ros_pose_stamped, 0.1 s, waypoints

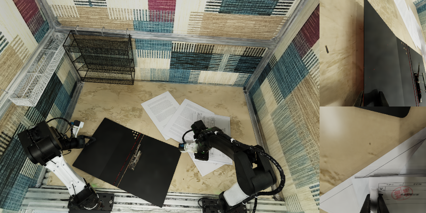R 238 -205 25, 0 -1 -100, 99 -14 0, 8. L 298 374 24, 45 -75 -49, -26 -63 73, 18. Camera -110 11 967, 57 0 -82, 4 -100 3
right_pose: {position: {x: 0.2380, y: -0.2052, z: 0.0249}, orientation: {x: 0.755, y: 0.656, z: -0.005, w: 0.003}}
right_gripper: {position: 0.0083}
left_pose: {position: {x: 0.2979, y: 0.3738, z: 0.0244}, orientation: {x: 0.862, y: -0.015, z: 0.270, w: 0.429}}
left_gripper: {position: 0.0178}

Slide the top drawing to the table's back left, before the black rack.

right_pose: {position: {x: 0.2392, y: -0.2002, z: 0.0540}, orientation: {x: 0.754, y: 0.656, z: 0.000, w: -0.004}}
right_gripper: {position: 0.0000}
left_pose: {position: {x: 0.2982, y: 0.3737, z: 0.0248}, orientation: {x: 0.861, y: -0.014, z: 0.269, w: 0.432}}
left_gripper: {position: 0.0138}
